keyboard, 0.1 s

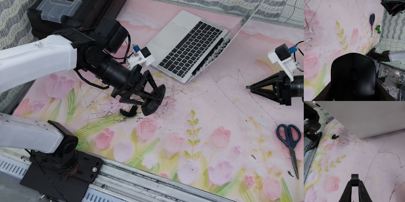R 275 604 408, -87 42 24, 43 44 79, 13. L -19 556 348, 75 60 -27, 56 -80 -22, 57. Camera 699, -3 85 52, 100 3 0

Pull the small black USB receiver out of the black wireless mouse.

R> d11 f5 w6 i3 q1 l2 x13 L> a6 f4 s1 i1 j4 x13
